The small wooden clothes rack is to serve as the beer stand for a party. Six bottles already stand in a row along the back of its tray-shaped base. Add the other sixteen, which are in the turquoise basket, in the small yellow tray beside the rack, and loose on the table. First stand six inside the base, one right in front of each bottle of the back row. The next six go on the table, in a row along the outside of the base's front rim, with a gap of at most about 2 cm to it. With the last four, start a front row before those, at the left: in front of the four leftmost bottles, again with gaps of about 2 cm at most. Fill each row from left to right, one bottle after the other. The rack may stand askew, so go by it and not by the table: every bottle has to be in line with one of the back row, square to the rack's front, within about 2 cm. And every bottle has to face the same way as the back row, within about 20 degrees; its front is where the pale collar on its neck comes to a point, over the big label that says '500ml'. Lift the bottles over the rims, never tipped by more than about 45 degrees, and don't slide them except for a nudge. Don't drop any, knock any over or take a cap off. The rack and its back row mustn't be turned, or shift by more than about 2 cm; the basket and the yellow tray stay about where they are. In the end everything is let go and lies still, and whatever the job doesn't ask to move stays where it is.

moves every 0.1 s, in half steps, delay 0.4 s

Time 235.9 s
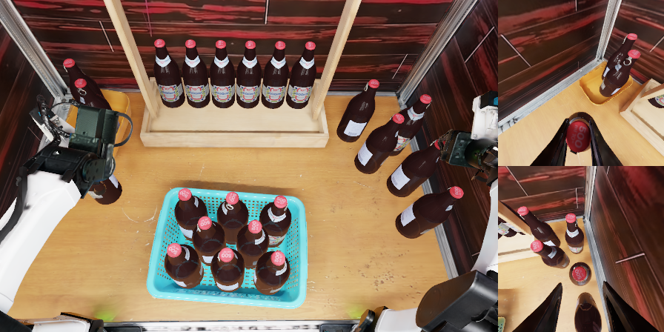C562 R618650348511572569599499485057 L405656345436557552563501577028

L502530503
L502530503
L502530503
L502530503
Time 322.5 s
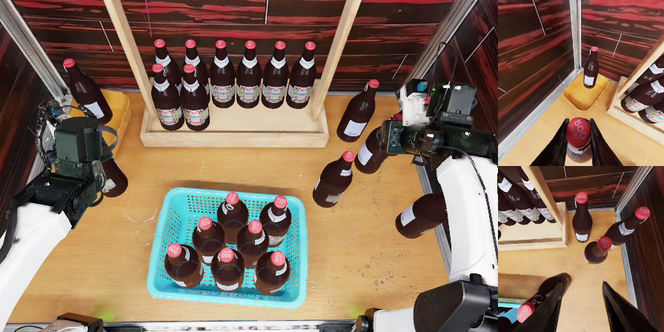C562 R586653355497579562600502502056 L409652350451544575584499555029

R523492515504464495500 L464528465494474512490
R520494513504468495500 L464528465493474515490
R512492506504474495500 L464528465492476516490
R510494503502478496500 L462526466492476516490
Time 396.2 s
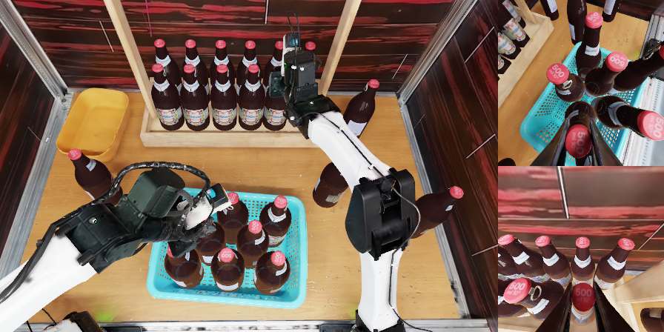C562 R527657408491541591599499510029 L485664304558576528543501410029

R500512500 L513468510509500488490
R500512500 L513470510509502488490
R499512498 L513470510510502490490
R499512498 L514470509510502490490
R500510500 L513470508510502490490
R500510500 L512470509510502490490
R500510500 L512472509508502491490
R499510498 L512472509508502491490
R500510500 L506466505505506494490
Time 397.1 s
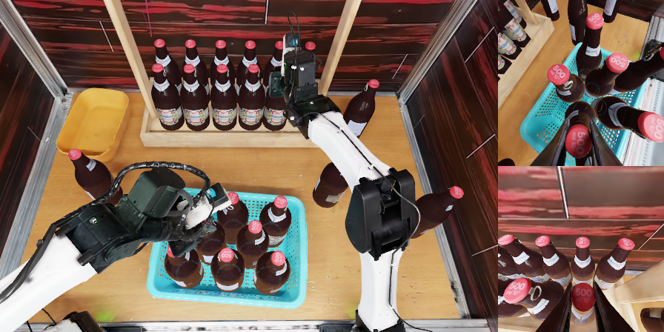C562 R527657408491541591599499510029 L485664304558576529544501410029

R500510500 L504462502504510495490
R500510500 L502460499502514496490
R500510500 L498458501502512499490
R500510500 L495464504500510500490
R500508500 L494472505500508503490
R500508500 L494480505498506504490
R500508500 L497488502498506504490
R500508500 L497492500498506504490
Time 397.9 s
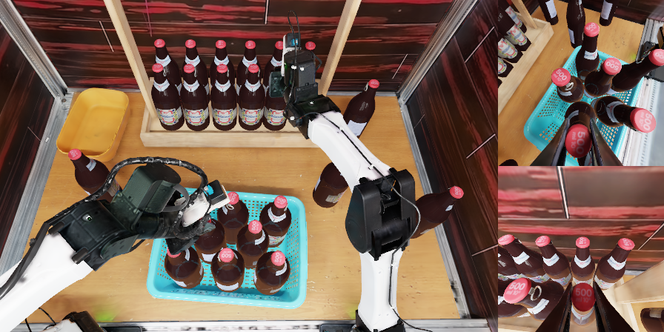C562 R527657408491541591599499510029 L485660305560575528541501409029

R500508500 L500496497497506502490
R500508500 L500496497497506502490
R500508500 L500496497497504502490
R500508500 L500496497495504504490
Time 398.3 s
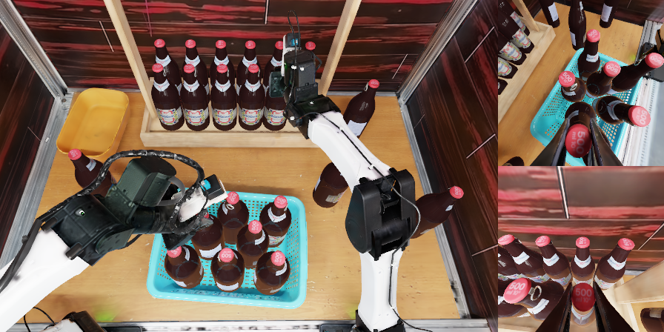C562 R527657408491541591599499510029 L484658306560575528541502409029

R500508500 L499496496497504502490
R500508500 L499500496
R500506500 L498502494
R500506500 L498504494
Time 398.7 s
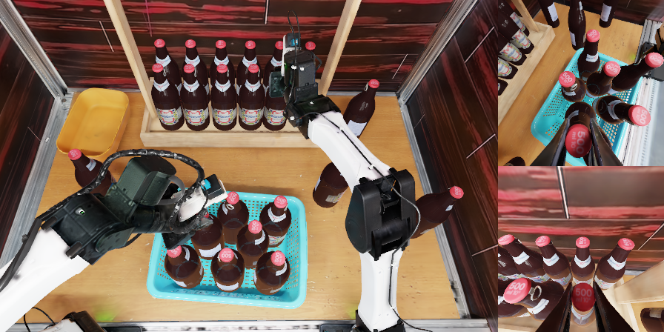C562 R527657408491541591599499510029 L484657306560575528540502408029

R500506500 L498504494
R500506500 L498504497
R500506500 L498504497
R500506500 L498504497
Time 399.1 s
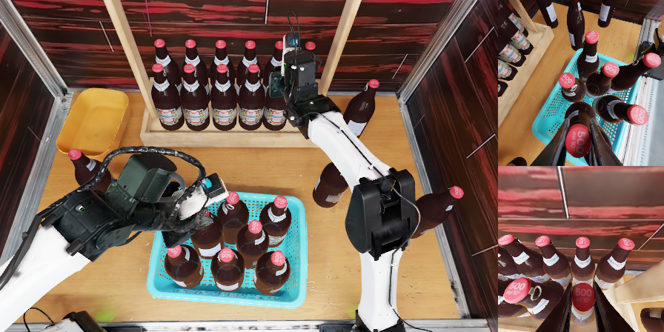C562 R527657408491541591599499510029 L484657306560576527538502408029

R500506500 L498504497
R500506500 L497502500
R500506500 L497502500
R500506500
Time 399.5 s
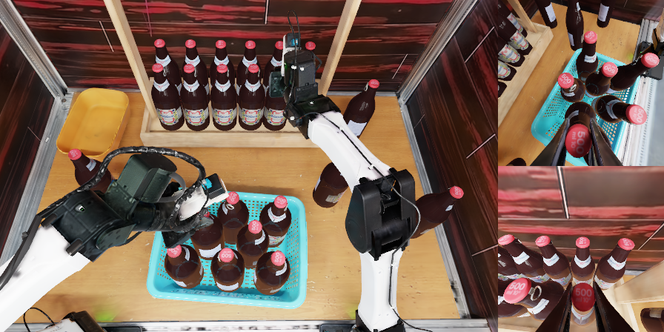C562 R527657408491541591599499510029 L484657306560576526538501407029

R500506500
R500506500
R500506500
R500506500
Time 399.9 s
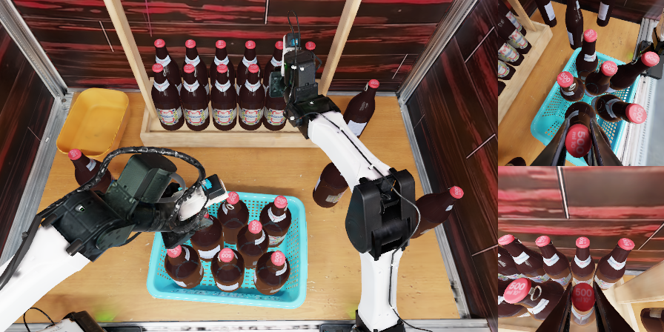C562 R527657408491541591599499510029 L484657305560576525538501407029

R500506500
R500506500
R500504500
R500504500499500498529 L492494506
R500506500499500498529 L486488511498500501490
R500506500499500498525 L474470522498496501490
R502524496494500495500 L470458527498494501490
R502524486490500493500 L472440526500486500490
R503512480491500494500 L477430519500480500490
R505510479491500494500 L486450508498482501490
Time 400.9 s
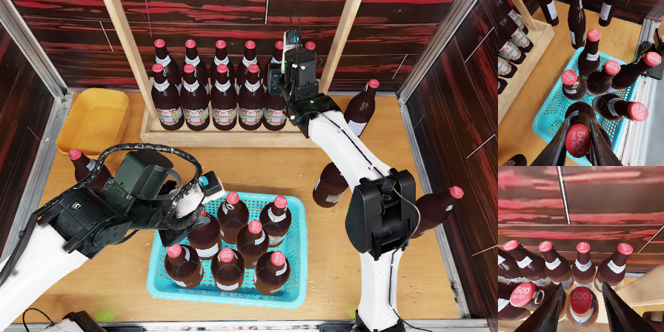C562 R527654409490538592599501510056 L482656307559576526540500408029

R506488468491498494500 L481448511495468504490
R507464455492498493500 L476448518495456506490
R508436440494496495500 L465440523493444508490
R508416430496494495500 L459432525499440506490
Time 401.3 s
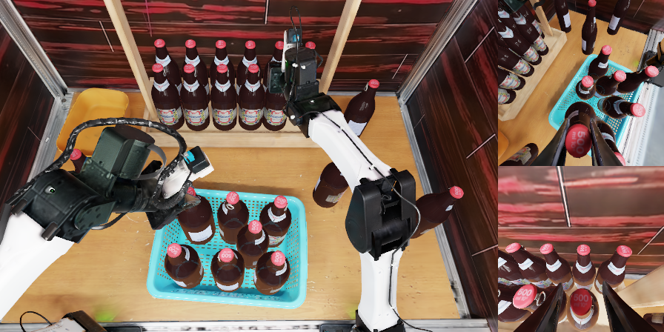C562 R527654409490537592599501510056 L478644312558574533547502412029

R512428422496488495500 L445436523499436506490
R514454418492482493500 L430446519499434508490
R525492412491478492500 L421462514497434510490
R533514411490476490500 L414472509496434511490
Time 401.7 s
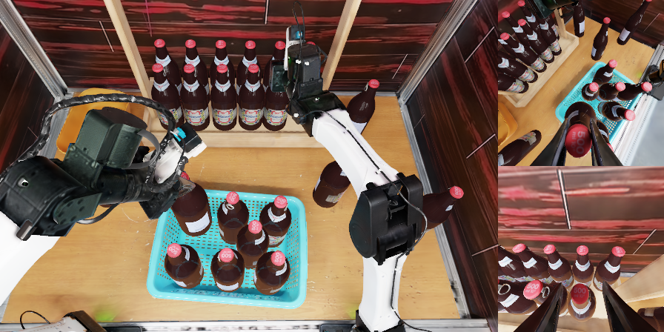C562 R528650406490539592599501510056 L476634315553575540559502419029

R532522429491480492500 L429490508496446511490
R534512435498480494500 L427496509497448512490
R533510431501476494500 L422500513497446512490
R526512438501480494500 L435502516500454513490
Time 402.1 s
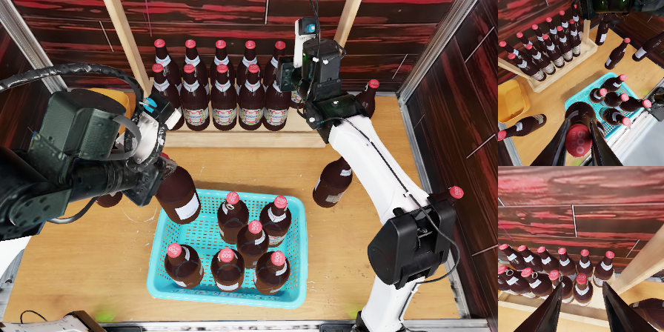C562 R530637393483537592598501518056 L468620317540573556581501441029

R530508436502480496500 L421516518501450512490
R530508433505478496500 L409532522502446513490
R520516443502480496500 L423532520502454513490
R524516442502480496500 L416536517505454514490
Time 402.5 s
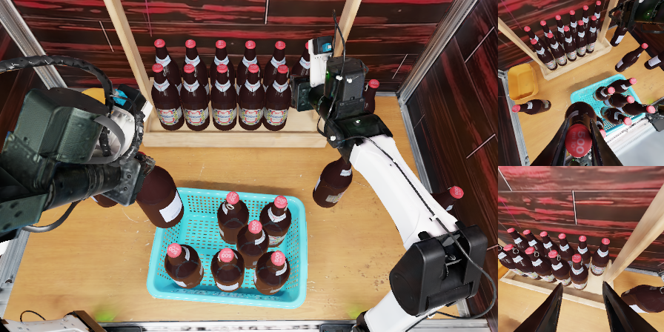C562 R536640383477540589597501525056 L460617315528575560591500458029

R525516439505480496500 L414538519510452513490
R518520447502482496500 L429534518510460510490
R524518445502482496500 L426538517510458513490
R521516445502480496500 L427540522511456512490
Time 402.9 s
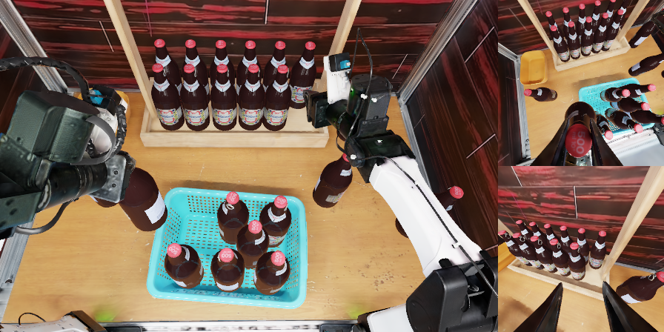C562 R543641375471539588595500531056 L451620317515578561597501475029

R527528433500480497500 L423550524511454512490
R532530429500480497500 L422556523511452514490
R524528432500478497500 L428556521510452517490
R521528435500478497500 L433556520512454516490
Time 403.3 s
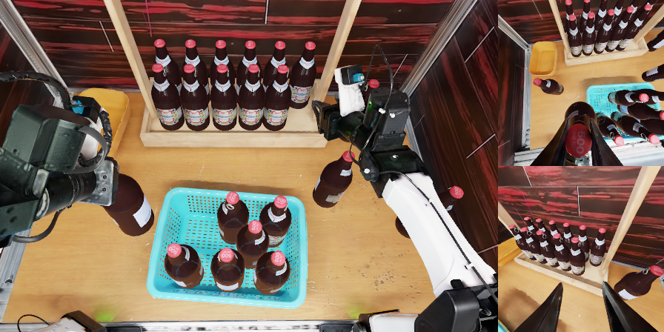C562 R547642368465537586593500537056 L443626317506578562599501490029

R516528438500478497500 L437552519512454516490
R516532438499478496500 L437550516512456516490
R514532442498480497500 L441546514513458518490
R513532443498480497500 L441544511512460516490
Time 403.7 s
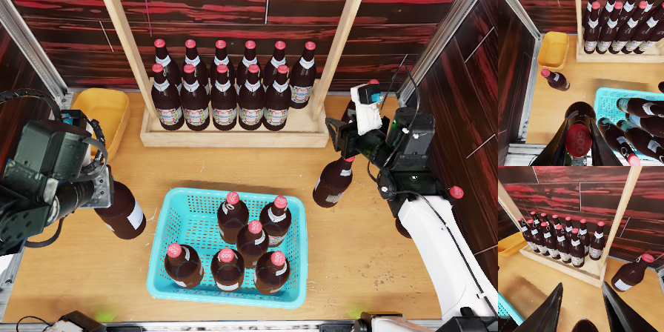C562 R554645359460536584591500543056 L435636318495579561600502506029

R510536446496482498500 L444540509512462516490
R510540446493482498500 L448538506509464516490
R506540448492482499500 L452536506509466516490
R504540452490484500500 L454534504508468514490
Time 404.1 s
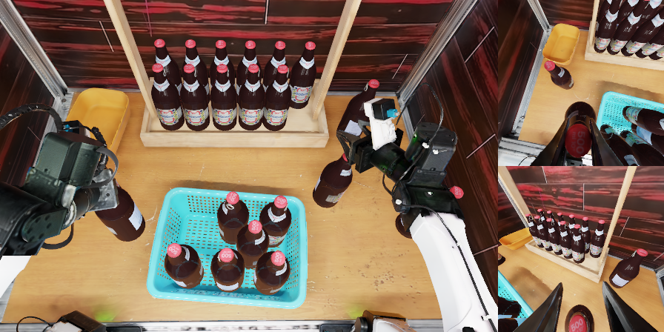C562 R559646352456534583588498548056 L432645319487579560598501519029

R497538460490486500500 L455524503509472516490
R494538462490486500500 L456520500507476517490
R495536464490488500500 L457516499507478517490
R498534467491490502500 L457516499507478517490
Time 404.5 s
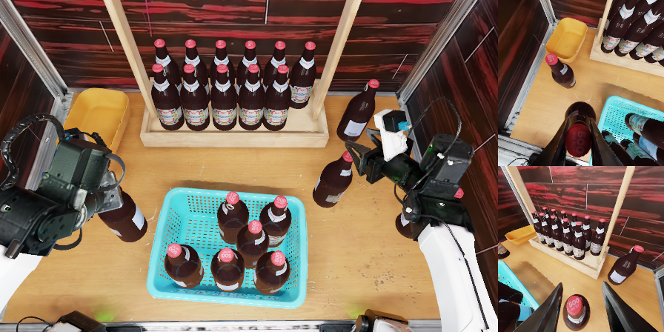C562 R563647348453533582586496551056 L430650320483579559596500528029

R498534467490490503500 L459518498506478515490
R498536467490490503500 L459522498505478516490
R496534471490492503500 L460518497505480516490
R495534469490492503500 L460516497505480516490
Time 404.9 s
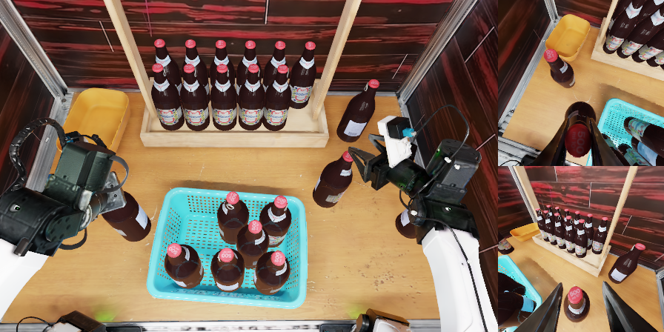C562 R564648344450533580584496555056 L430654321483579559594496533029

R493532470491492502500 L460514497505482516490
R493530473491492502500 L460512497505482516490
R492530476490494503500 L462512496503484518490
R490530480490494503500 L462510493503484518490
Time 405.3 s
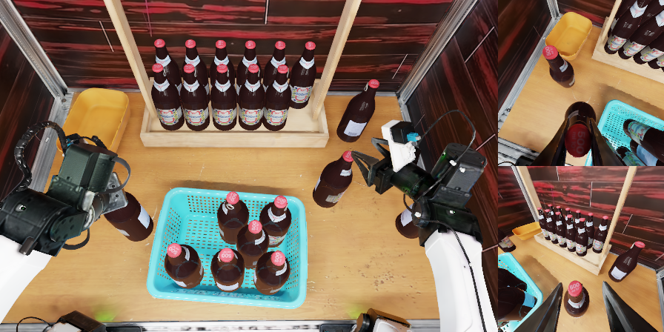C562 R566649343448533579583496556056 L430656321482579558593495535029

R491530482490496503500 L462510493503484518490
R493530480490496503500 L462510493503484518490
R491530482490496503500 L462510493504486519490
R493524483491496502500 L464506495503486520490
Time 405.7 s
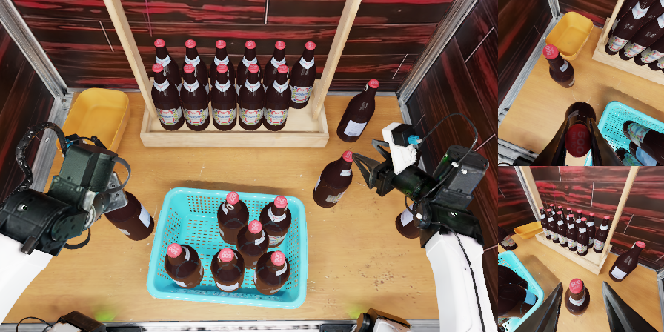C562 R566649342447533578582495557056 L430656322482579558593494537029

R494514489494496502500 L468498497503488518490
R498506494 L473490500505490516490
L477492499504492512490
L484494499503494510490
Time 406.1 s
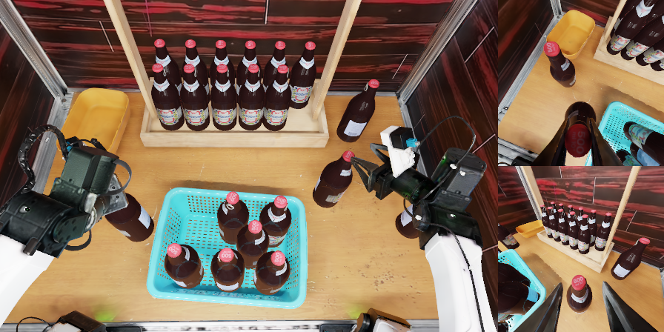C562 R565651340446535577581498558056 L429658321480579558592495538029

L487496500500496507490
L493498498
L496500498
hold
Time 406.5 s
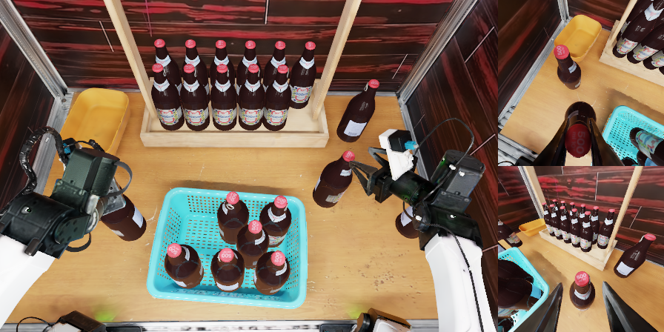C562 R565653339445536575581499559056 L426658321474577558591498542029

hold
hold
hold
hold
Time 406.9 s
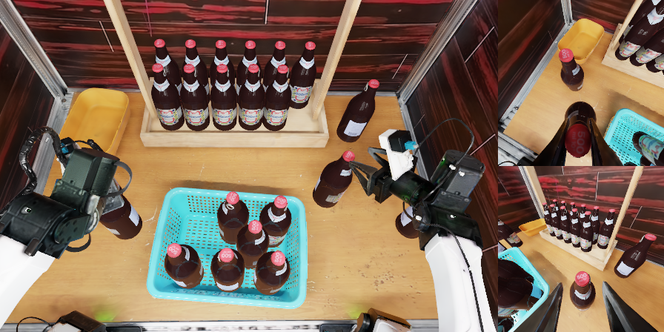C562 R565653339445536575581499559056 L425657321472576558590500544029

hold
hold
hold
R498506507495494494500 L510504500
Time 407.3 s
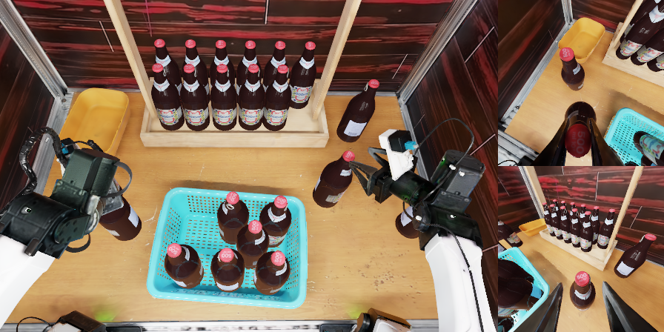C562 R565653339445536575581499559056 L424658321472577558590501544029

R494514512490488490500 L519510499
R489522518490486490500 L520522497503500500490
R485528521493488490500 L516532498
R479532518495490494500 L507540500
R477532522498492494500 L500538500
R481528524501496494500 L500530503
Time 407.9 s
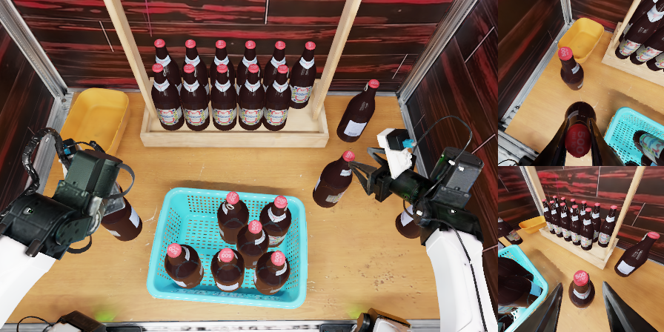C562 R565654340444539573579499561056 L426658321472576558590501543029

R485528526502500493500 L499524506
R491524522502502496493 L499518506
R494518519502504496493 L501514504
R498510514502504499482 L500510503
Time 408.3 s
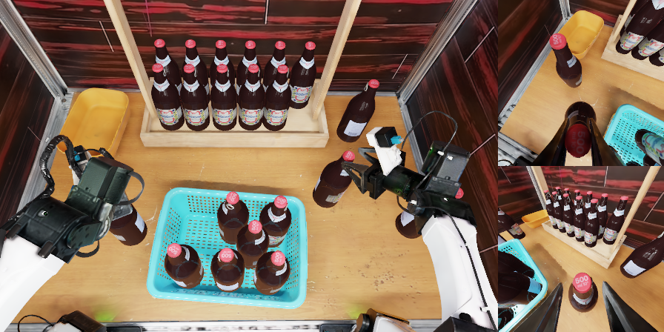C562 R562660343441543568576501565056 L427663320472577557590502543029

R498504511502504499485 L500510500
R499504508499502498492 L499510498
R500506507 L498510497
R499506506 L498510497
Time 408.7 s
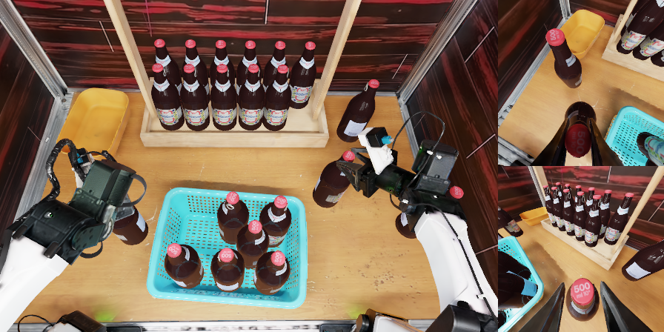C562 R560663345441543568575499566047 L427665321471576558590501543029

R499504506 L498510497
R499502506499502498486 L500510497
R501500504500502500486 L502510499
R502498503500502500492 L502510499
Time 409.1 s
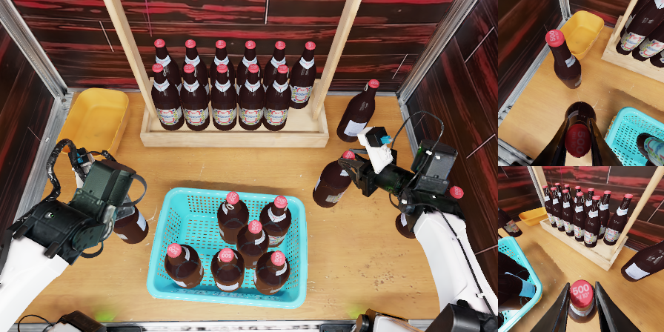C562 R560663345441543568575498566036 L428665321471576558590501543029

R502498503500502500493 L502508499
R502498503500502500493 L502508499
R502498503500502500493 L500508497
R500480507509500498472 L500508497
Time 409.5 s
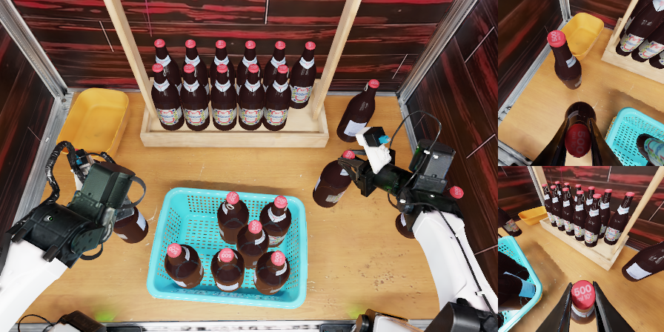C562 R560664346441544568575498566029 L427665321471575560590500543029

R500464510514498499490 L500508497
R498462511517498500490 L500508497
R498462511517498500490 L502508496
R500462510516496498490 L502508496
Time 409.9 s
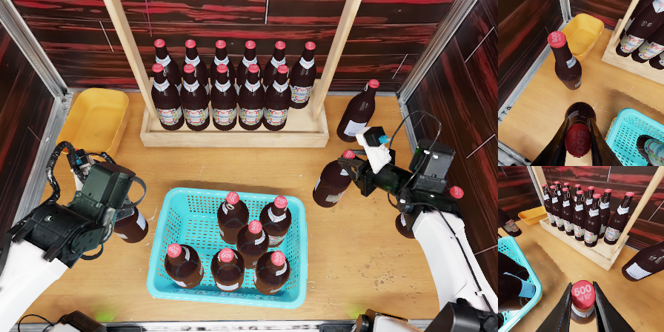C562 R560664346441544568575499566029 L427665321471575560590500544029

R499462508516496498490 L502508496
R497462510518496497490 L500508497
R497462510518496497490 L502508496
R499462508518496497490 L502508496
